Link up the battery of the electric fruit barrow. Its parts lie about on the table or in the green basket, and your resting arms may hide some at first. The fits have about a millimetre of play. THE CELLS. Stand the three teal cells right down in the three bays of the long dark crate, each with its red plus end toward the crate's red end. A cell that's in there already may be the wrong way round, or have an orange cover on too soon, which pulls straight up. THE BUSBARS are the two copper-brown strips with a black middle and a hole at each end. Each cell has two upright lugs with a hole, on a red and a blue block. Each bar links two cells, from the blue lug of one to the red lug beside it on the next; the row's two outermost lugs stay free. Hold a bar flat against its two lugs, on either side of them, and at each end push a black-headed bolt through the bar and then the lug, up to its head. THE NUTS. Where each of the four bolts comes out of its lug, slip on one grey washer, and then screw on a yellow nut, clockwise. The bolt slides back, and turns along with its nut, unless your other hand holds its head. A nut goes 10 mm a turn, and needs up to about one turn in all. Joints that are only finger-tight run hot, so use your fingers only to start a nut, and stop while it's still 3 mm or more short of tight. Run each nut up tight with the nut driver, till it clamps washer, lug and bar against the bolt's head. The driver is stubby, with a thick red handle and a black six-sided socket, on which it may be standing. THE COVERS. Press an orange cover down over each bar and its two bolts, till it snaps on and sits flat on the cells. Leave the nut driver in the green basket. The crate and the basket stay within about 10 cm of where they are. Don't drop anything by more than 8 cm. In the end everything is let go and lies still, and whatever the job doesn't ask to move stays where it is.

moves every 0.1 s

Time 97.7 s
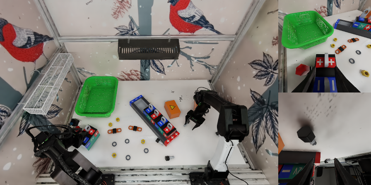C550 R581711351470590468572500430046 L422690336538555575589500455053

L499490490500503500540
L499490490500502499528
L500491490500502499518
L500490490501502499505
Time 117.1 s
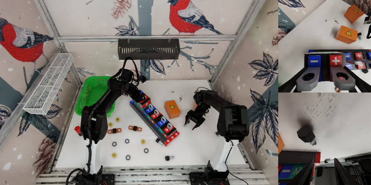C550 R581711351470590468572500430046 L503683395554578532559491420084

L497510501
L494505500501502501490
L492501501
L492498501502502501490
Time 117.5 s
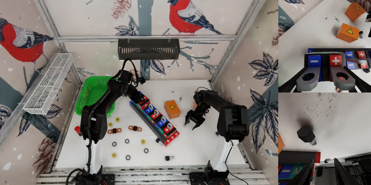C550 R581711351470590468572500430046 L502685395555578531559490420084

L491499501
L492500500
L494501499
L495502499
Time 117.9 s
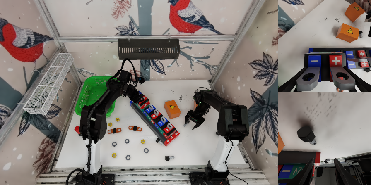C550 R581711351470590468572500430046 L501685395555577531558491419084

L495503499
L495507500
L495510500
L495512500
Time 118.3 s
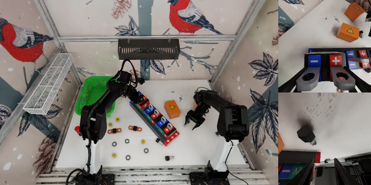C550 R581711351470590468572500430046 L501686395556577531558491419084

L494513500
L494512500501500503490
L494511500500500503490
L498512500500500505490
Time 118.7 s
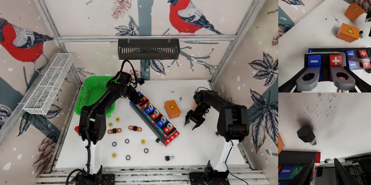C550 R581711351470590468572500430046 L501687395556576532558491419084

L501512499499500506490
L503513499499500508490
L502513501498499509490
L502514501498499511490
L503514502498499511490
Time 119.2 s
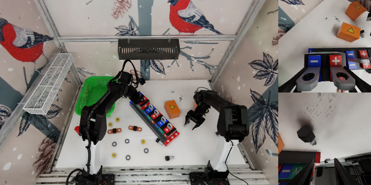C550 R581711351470590468572500430046 L502686394554578533558494419084

L503517502498499511490
L503519503497499511490
L503521503497499511490
L503520504497499511490
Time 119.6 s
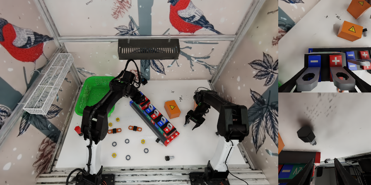C550 R581711351470590468572500430046 L503686394549581533559497419084

L504523503497499511490
L505524503497499510490
L503524503497499509490
L503524503497499508490
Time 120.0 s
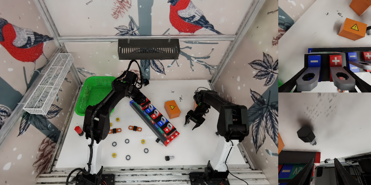C550 R581711351470590468572500430046 L505688395546583533559499419084

L504524503497499507490
L504525503497499507490
L505526503497499507490
L505526503497499507490
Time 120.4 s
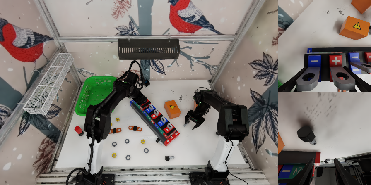C550 R581711351470590468572500430046 L505690395544584532559500420084

L504523503497500506490
L504523503497500506490
L504523503497500506490
L504521503498500505490
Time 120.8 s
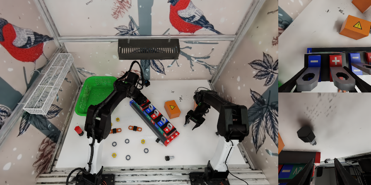C550 R581711351470590468572500430046 L505691395543584532559500419084

L504521502498500505490
L503518502498499504490
L501512502499500503490
L500504501
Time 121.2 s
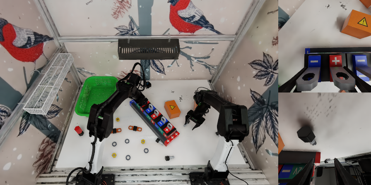C550 R581711351470590468572500430046 L506695395540586531559501419084

L499503500
L499503500
L499503500
L499503500
L499503500
L499503500
L499503500
L499503500
L499503500
L499503500
L499503500
L499503500
L499503500
L499503500
L499503500
L500503500
L500502500
L499502500499500500514
L499502500499499500508
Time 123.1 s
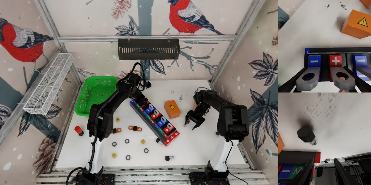C550 R581711351470590468572500430046 L507694396540586532559502419087

L500502500499499500507
L498503496
L496503494497500501500
L495502494497499501500
L496502494497499501500
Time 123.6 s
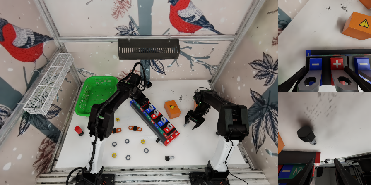C550 R581711351470590468572500430046 L507695397541585533559503419090

L496502494497500501500
L496502494497500501500
L497501496
L498500497
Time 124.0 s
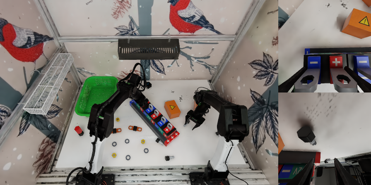C550 R581711351470590468572500430046 L507696395540587531559502419090

hold
hold
L501498500
L501498500
L501498500
L501498500
L501498500
L501498500
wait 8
R500500503502498497500 L493487496
R501500506505497494500 L487475492501501501500
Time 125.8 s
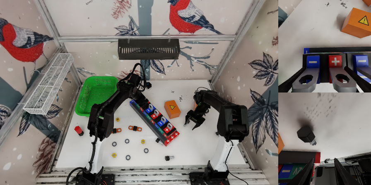C550 R581711351471590468572499431046 L506695395540587530559501419090

R502500510507497492500 L486480477500506505500
R502499513509497491500 L486487465500512509500
R503497513509498492500 L489496464500512510500
R504496514510498491500 L489510458497515512460
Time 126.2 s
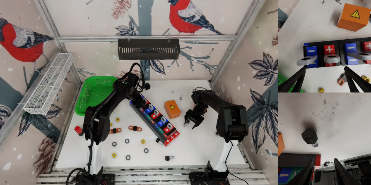C550 R581711353476593471574498433046 L503690389538588529554504416091

R504496515511499491500 L490517457498517514460
R503497514510499492500 L490517466498514513478
R503497515511499492500 L489516466499516514500
R504498515511499491500 L488515466500518515500
